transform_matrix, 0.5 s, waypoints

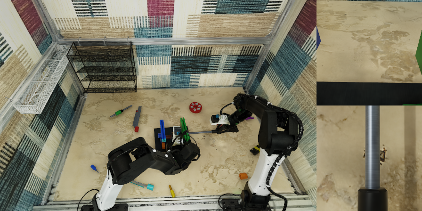R 354 -264 70, -2 50 -86, 100 4 0, 19. L 325 -20 81, 96 8 -28, 7 -100 -2, 12. Camera -147 70 872, 65 -2 -76, -4 -100 -1
right matrix: -0.031 0.999 -0.021 0.354 0.863 0.037 0.504 -0.264 0.504 -0.003 -0.864 0.070; gripper: 0.019
left matrix: 0.279 0.072 0.958 0.325 -0.001 -0.997 0.075 -0.020 0.960 -0.022 -0.278 0.081; gripper: 0.012

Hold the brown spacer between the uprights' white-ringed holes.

right matrix: -0.031 0.999 -0.023 0.354 0.863 0.038 0.504 -0.264 0.504 -0.004 -0.864 0.070; gripper: 0.004
left matrix: 0.262 0.048 0.964 0.335 0.001 -0.999 0.050 -0.018 0.965 -0.012 -0.262 0.086; gripper: 0.000
